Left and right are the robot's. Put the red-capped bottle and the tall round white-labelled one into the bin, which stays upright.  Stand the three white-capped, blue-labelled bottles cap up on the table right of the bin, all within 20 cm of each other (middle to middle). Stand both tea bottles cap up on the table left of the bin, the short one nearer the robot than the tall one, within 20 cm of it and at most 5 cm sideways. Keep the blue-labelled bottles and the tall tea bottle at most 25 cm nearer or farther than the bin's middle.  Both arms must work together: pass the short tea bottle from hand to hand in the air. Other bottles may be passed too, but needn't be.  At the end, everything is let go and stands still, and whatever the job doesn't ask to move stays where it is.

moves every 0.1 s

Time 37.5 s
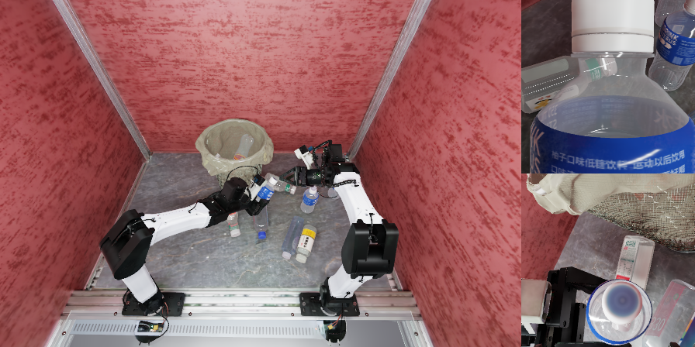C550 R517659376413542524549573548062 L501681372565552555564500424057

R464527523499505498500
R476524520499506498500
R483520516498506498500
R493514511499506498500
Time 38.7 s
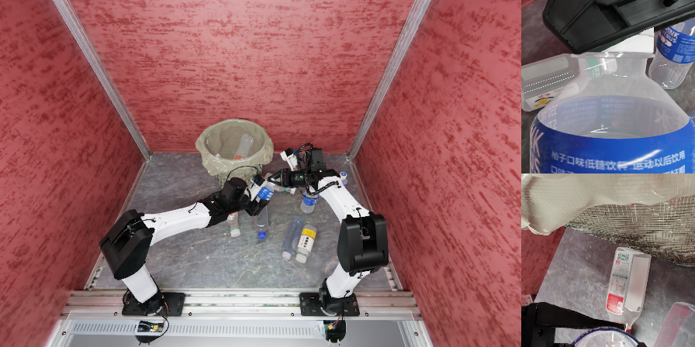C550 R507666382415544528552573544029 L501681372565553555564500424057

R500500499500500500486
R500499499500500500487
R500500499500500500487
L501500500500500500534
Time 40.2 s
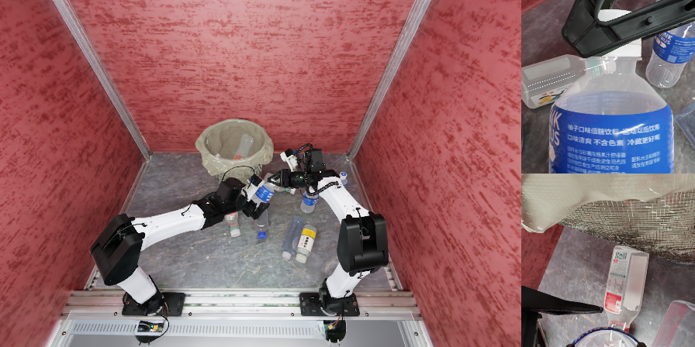C550 R508667382415545528553572544029 L497676368566551555565499424090

R543496532512508483490 L442490463486479505477
R563496548517512476490 L440506465478463507477
R579501558519514469490 L444531467471448510488
R585508560518514464490 L446547467468440514500
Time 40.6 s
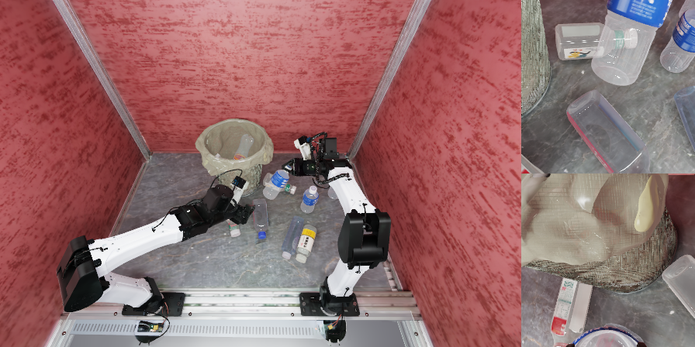C550 R526662397430553548571551549029 L484671356547562563584489448067

R587514562518513460490 L448545473474436515500
R588517564519513458490 L448542477480435516500
R577526558517511463490 L454541481485443516500
R567533553516509468490 L460536483490452516500
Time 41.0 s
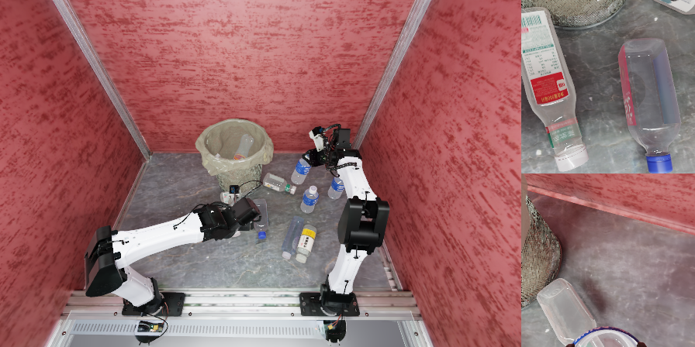C550 R549667416456562565588515545029 L479680349507578562599490501067

R543539532507505479490 L469526488495465514500
R525542514500503487490 L476519491498476512500
R513530504498502493490 L478513494499485511500
R508521502499501496490 L479509495499491510500
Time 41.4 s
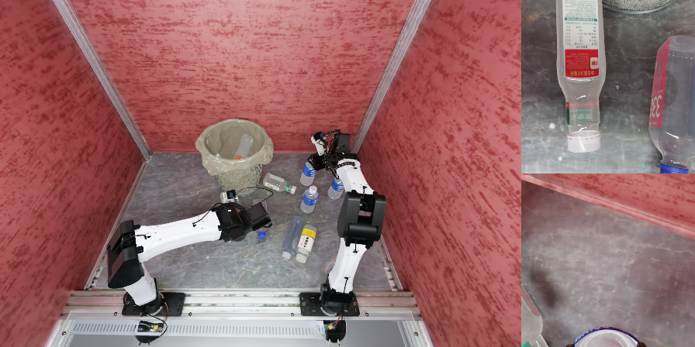C550 R555677420465565567590504543029 L478683347491581558597493524067

R507512505500501497490 L481508496499495511500
R507510505501501497490 L482508497499497511500
R507511504500502497490 L484509497500498511500
R507511504500502497490 L484510497500499511500
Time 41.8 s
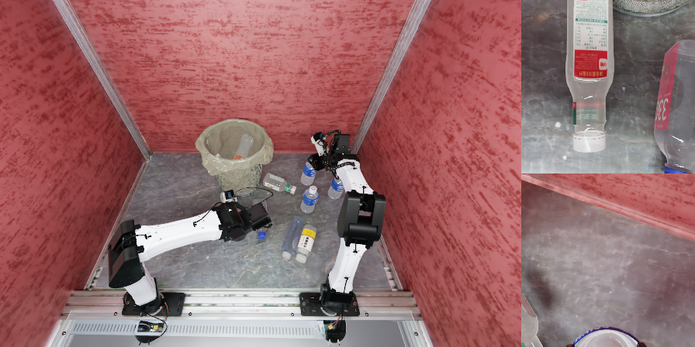C550 R556677420466565568590502543029 L476683347488580558596494527067

R506511503 L486509497499500510500
R504508502 L489507497499500507500
R503504501 L492505498499500505500
L494505498499500504500
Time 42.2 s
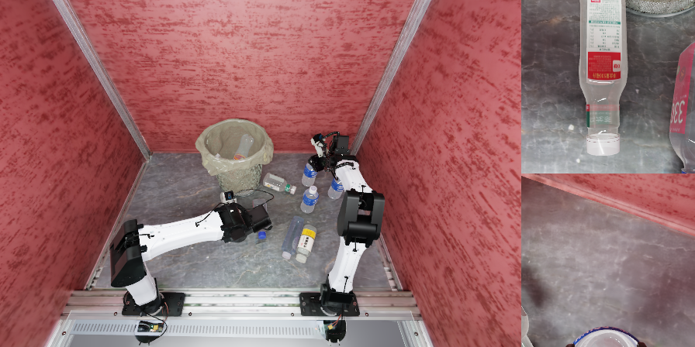C550 R557680421468566568591501542029 L474684347483580558596500528067

L497504499
L498503499
hold
hold
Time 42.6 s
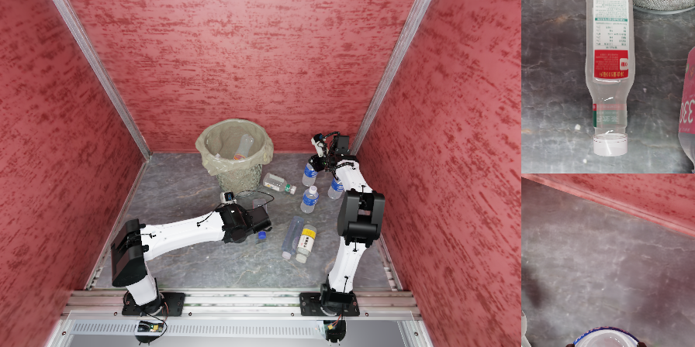C550 R557680421468566568591500542029 L473685346481580557596502528067

hold
hold
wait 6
R500507500 L502504510502501498516
R500514501 L502508521504501498516
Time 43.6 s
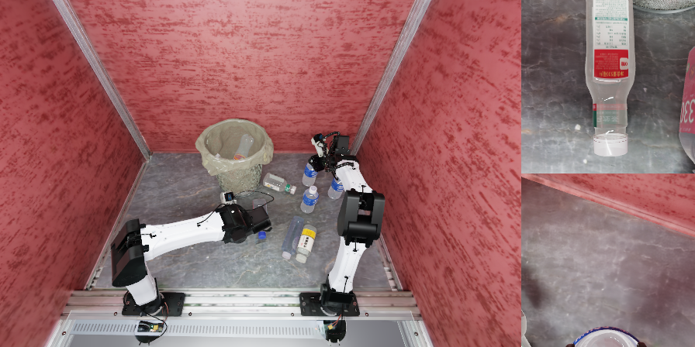C550 R557680421468566568591500542029 L473686347482580558596502527078

R500519500 L497519538507501499508
R500520500 L492524553510501499500
R500513501 L491532561512501500500
R500507502 L496534564513502499500
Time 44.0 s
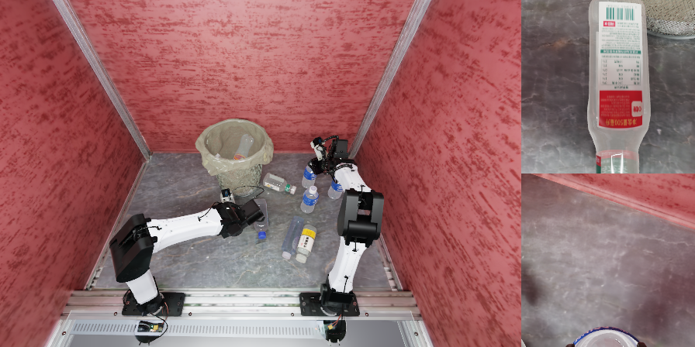C550 R557684421468566568591500542029 L467696359479576562596503529083

R499506501 L501537558511503498500
R499506500 L501539552510503498500
R499507500499500501529 L502535541508502498500
R499507500499500501529 L504531533506502497500
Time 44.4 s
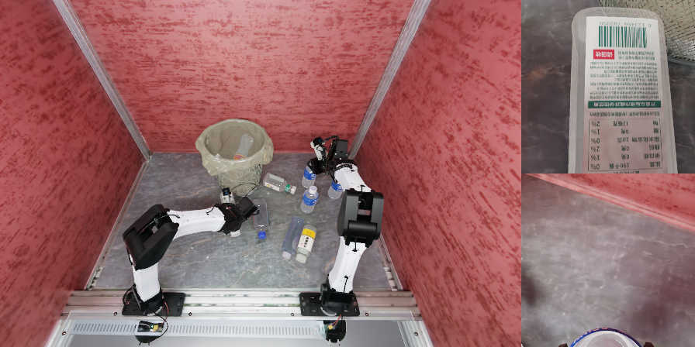C550 R557684421468565569591500542046 L464711372478573565596504528083

R499507499499500501520 L503523524505501498500
R499504499 L501519518503501498500
R502495491499499501500 L500511513
R505487484 L501505510
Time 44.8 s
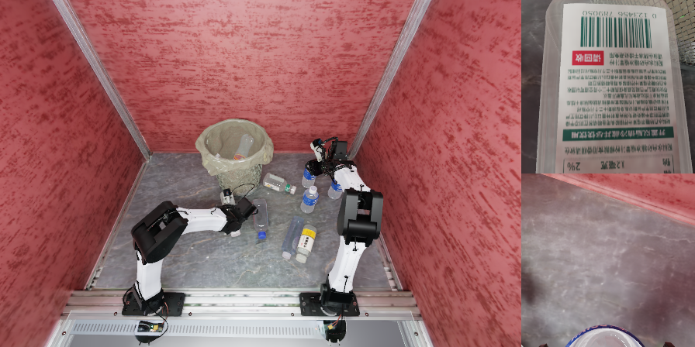C550 R558687420468566568591501542056 L464716375479572567596503527083

R510474470 L501503508
R513460458 L500504506
R495454450498490499527 L500504505
R476458446495481498527 L499504505
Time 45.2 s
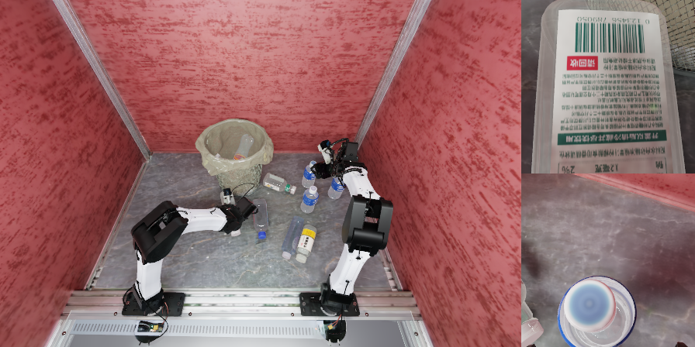C550 R563680410468568566590501543076 L464716376480571568596502527083

R446484448492466496514 L499504504500500500460
R426504452489456495500 L499504503500500500460
R423516461493451494500 L499505500499500500477
R431524468496451495500 L500506498498500500488
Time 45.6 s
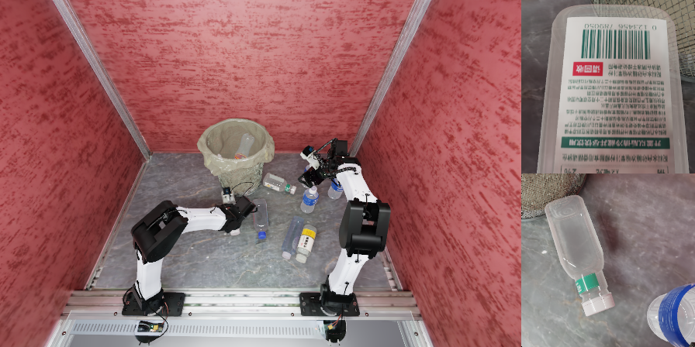C550 R544681399451574545567500574083 L464715378480570569596501527054

R454527476496462497500 L500506498498500500489
R470523481497473498500 L500505498498500500489
R483507487499483500500 L499496497
R489494491500490501500 L498487496497500501490
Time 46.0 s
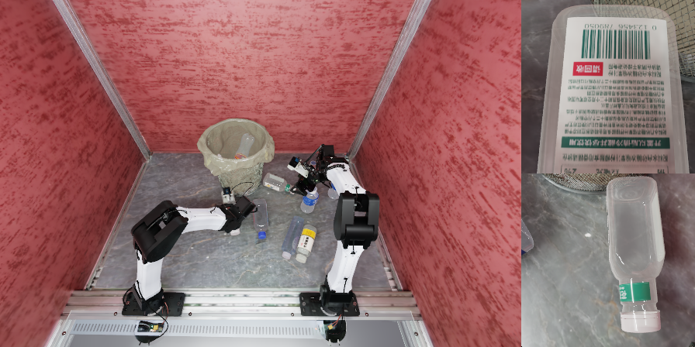C550 R536691395444578529547500589083 L464715378480570568596501527054

R491491492500494502500 L498473496497499500490
R492491493499496502500 L498460495497498498490
R492492493498496503500 L492450494496492485490
R492492493498497503500 L487441494496486473490
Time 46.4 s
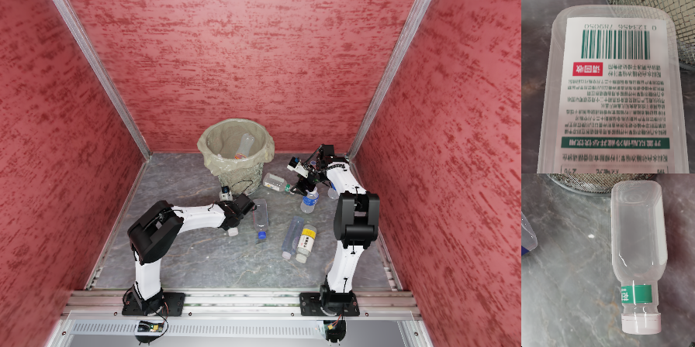C550 R536690395443577529544499590083 L461712376479575562595501530054

R493493494498497502500 L479440499491478460490
R495496495 L476447501485474453490
R497498497 L473457506476471448490
L476459510471470445490
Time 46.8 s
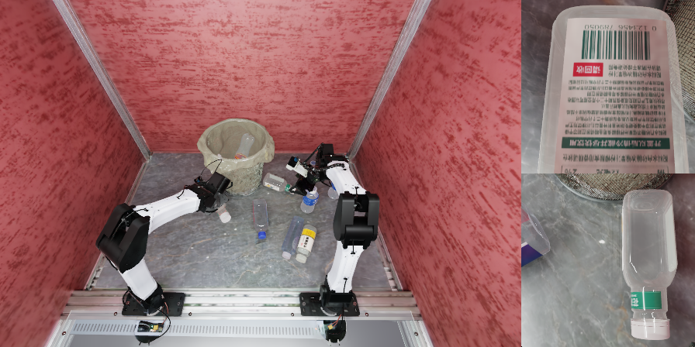C550 R534688393441577526542501591083 L448701380497588547575471560054

L477458517469469444490
L479458520468469444490
L482466522465470445490
L483472522462471446490
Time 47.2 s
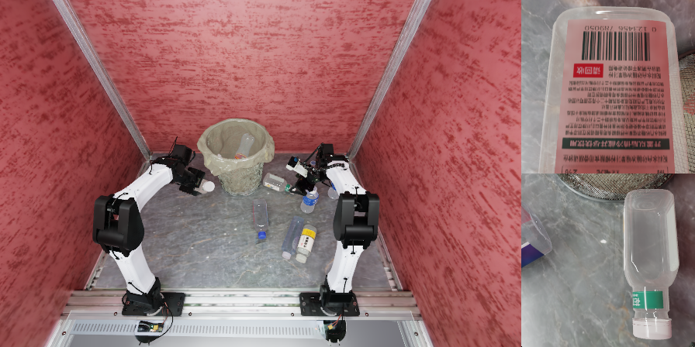C550 R534688393441577526542502591083 L432692393531591529526463589054

L484475525462472446490
L484474529464472447490
L485486531472477454490
L486498532479481461490
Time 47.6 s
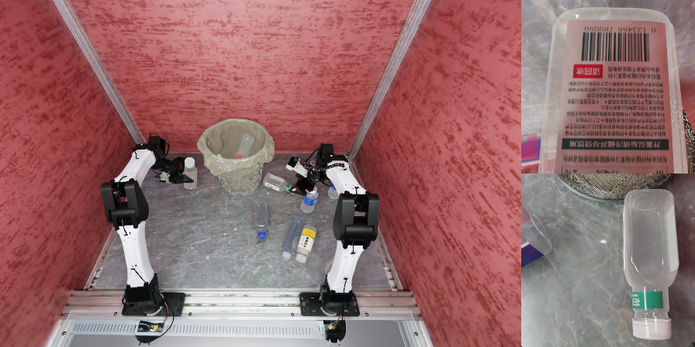C550 R534688393441577526542502591083 L418695409562576521483486598054

L498503514485489473490
L508501500489494482490
L516487492493498488490
L516480493497500491490
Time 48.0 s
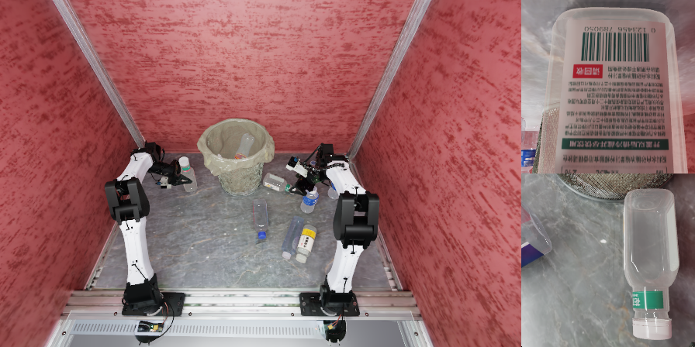C550 R534688393441577526542502591083 L415701412570568520474499597054

L514480494498500493490
L514481494498500494490
L513481494498500494490
L513481494498500495490
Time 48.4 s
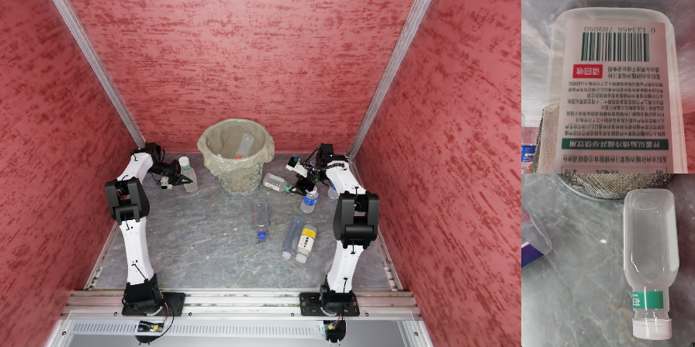C550 R534688393441577526542502591083 L416701411572567519473500596054

L512481495499501495490
L509483496500501497490
L505484498
L501486500
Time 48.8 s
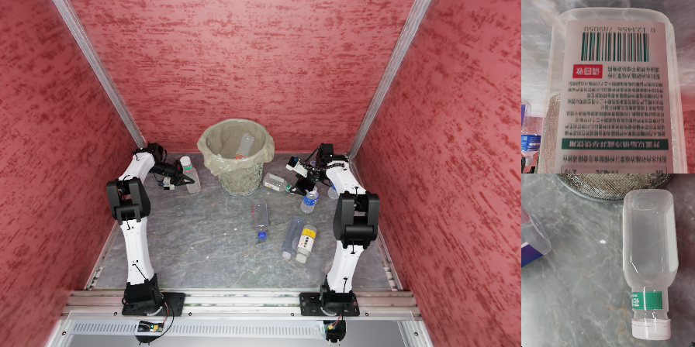C550 R534688393441577526542502591083 L419700410574565517474504597054

L499487501
L499490502
L499496502
L499501502
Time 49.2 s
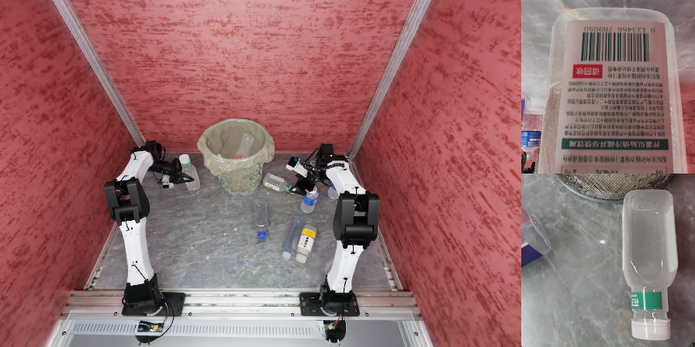C550 R534688393441577526542501591083 L419696410574564518474502597054

L499502501
L499502501
L499502501
L499502501
L499502501
L499502501
L499502501
L499502501
L499502501
R501506505497503493483 L499511502
R502512510494506485483 L499520503
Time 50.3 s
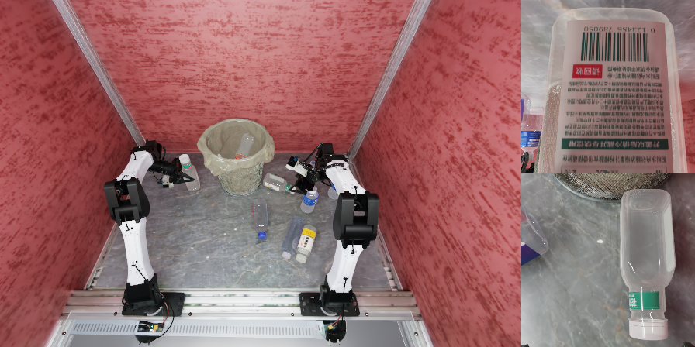C550 R534688395444578526542500591071 L419696410574564519474501597053

R501526521493507475491 L499524501
R501539527492507469500 L499529497
R505553529494505471500 L500524496497500500490
R509560526496504475500 L500518497
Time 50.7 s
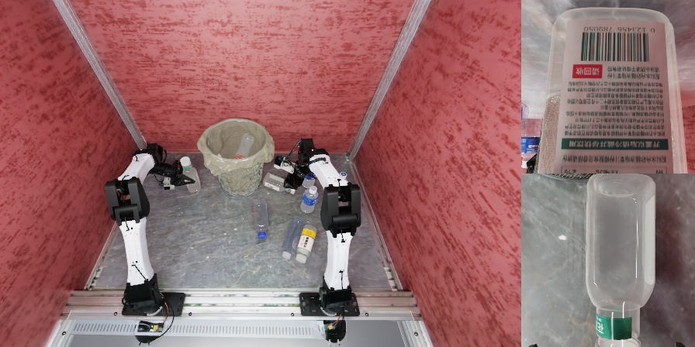C550 R529700404465590524542492591067 L419700411574564519474500597053

R513558516497504483500 L499513498
R512549512499504489500 L499513497
R509534508501503494500 L499513496497500500531
R507527503500503496500 L500513496497500500531
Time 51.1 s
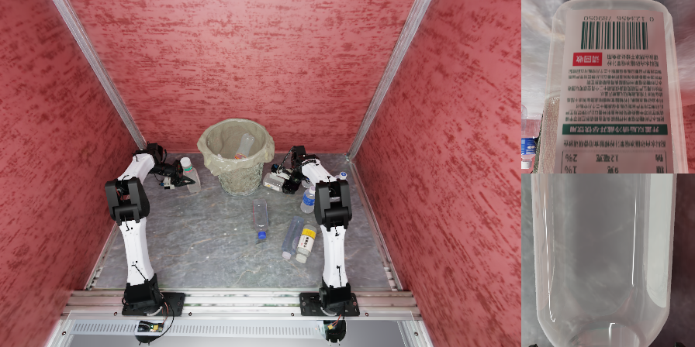C550 R531714408475594523542489590067 L419701411574564520474500597073

R506520499499503498500 L500513496497500500520
R506515497498502498500 L500510497
R505511495498502498500 L492501495497500500500
R505510495498502498500 L486494492497501500500
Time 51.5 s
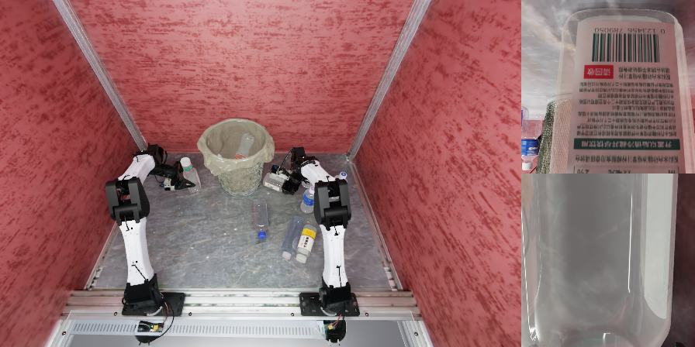C550 R531716409475594524542488590067 L419702410574564519475501597083

R505510494497502498500 L476484489496501500500
R505510494497502498500 L468475488497500499500
R505508494497502499460 L461466485510507504506
R504506495498501499460 L459462480523514508506
